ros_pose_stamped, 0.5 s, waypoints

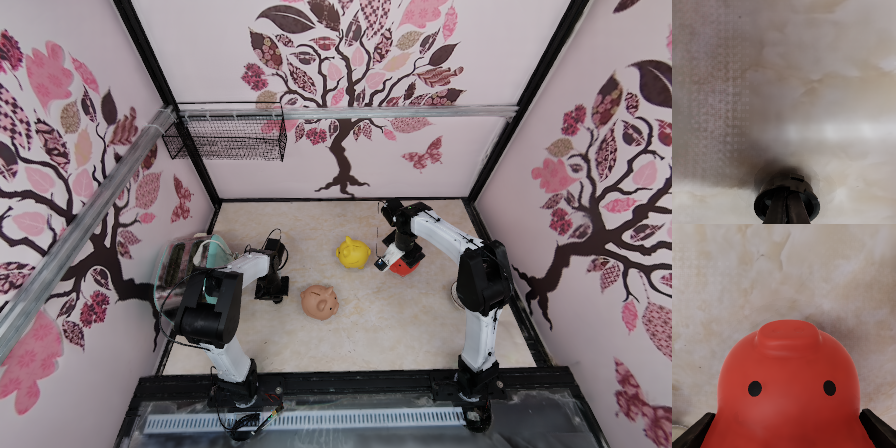R 374 -174 103, 12 -13 -98, 80 59 2, 83. L 274 253 16, 2 -1 -100, 1 -100 1, 1. Camera -135 62 883, 65 -1 -76, -2 -100 0
right_pose: {position: {x: 0.3743, y: -0.1745, z: 0.1031}, orientation: {x: 0.450, y: 0.889, z: -0.030, w: 0.083}}
right_gripper: {position: 0.0832}
left_pose: {position: {x: 0.2744, y: 0.2534, z: 0.0161}, orientation: {x: 1.000, y: 0.005, z: 0.008, w: 0.004}}
left_gripper: {position: 0.0006}

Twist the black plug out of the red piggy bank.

right_gripper: {position: 0.0896}
left_pose: {position: {x: 0.2676, y: 0.2558, z: 0.0118}, orientation: {x: 1.000, y: 0.005, z: -0.004, w: -0.002}}
left_gripper: {position: 0.0132}
